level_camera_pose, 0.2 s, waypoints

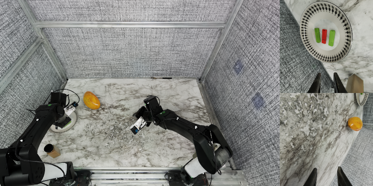R -20 757 440, -62 70 37, -58 -72 39, 33. L -456 747 410, -41 87 27, 73 49 -49, 19. Camera 893, 0 77 64, 100 0 0
R495689360438570537442428539033 L386687352459587527573549451019

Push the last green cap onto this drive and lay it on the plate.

done
